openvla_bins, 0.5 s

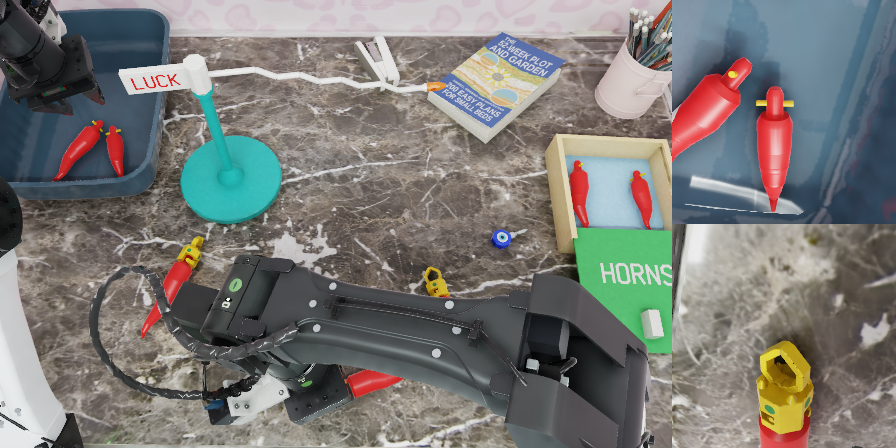R -13 190 633, 24 49 84, -35 -76 55, 45. L -358 -173 752, 8 29 95, 95 -32 2, 44. Camera 716, 0 -46 -89

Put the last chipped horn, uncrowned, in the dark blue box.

128 137 146 125 129 128 131 128 128 128 128 128 128 128
